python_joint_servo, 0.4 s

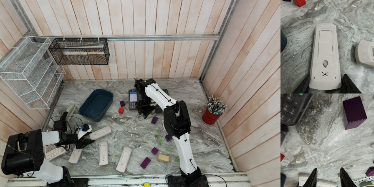R joints 27 127 114 -80 -11 75, 360 -87 86, -14 14 -98, -74 -67 1, 39. L joints 14 89 27 -12 51 69, 255 231 16, 33 -72 -61, -90 -43 2, 55. Camera -138 -68 891, 64 -1 -77, -2 -100 -1
right.servo_j([0.473, 2.223, 1.989, -1.389, -0.183, 1.303])
right.gripper.move(0.039)
left.servo_j([0.241, 1.559, 0.476, -0.212, 0.894, 1.206])
left.gripper.move(0.055)

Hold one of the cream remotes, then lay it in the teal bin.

right.servo_j([0.473, 2.216, 1.983, -1.381, -0.185, 1.302])
right.gripper.move(0.000)
left.servo_j([0.239, 1.560, 0.483, -0.224, 0.876, 1.218])
left.gripper.move(0.036)
